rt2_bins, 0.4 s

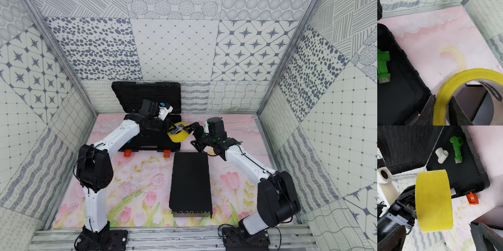R 399 -66 214, 53 68 -50, -30 -40 -86, 87. L 477 15 180, 31 -70 -65, -55 -69 47, 15. Camera -89 -39 894, 63 -3 -78, -3 -100 2

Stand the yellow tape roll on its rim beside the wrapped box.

0 133 135 123 127 127 128 21 128 128 128 128 128 128 253
